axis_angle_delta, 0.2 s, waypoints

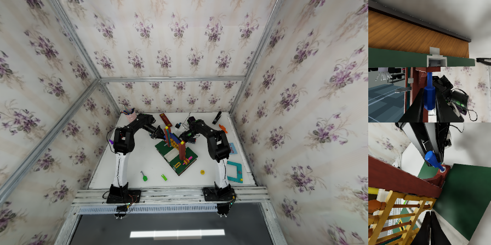R 340 -32 105, -22 80 -56, 76 -22 -61, 0. L 381 72 106, -31 -81 -50, 93 -36 1, 16. Camera -128 -71 883, 65 -1 -76, -2 -100 0

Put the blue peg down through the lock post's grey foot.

right position: 0.0 0.0 0.0; rotation: -0.42 0.22 -0.88 0.6
left position: 0.0 0.0 -1.0; rotation: -0.44 -0.82 -0.36 0.2; gripper: 0.0
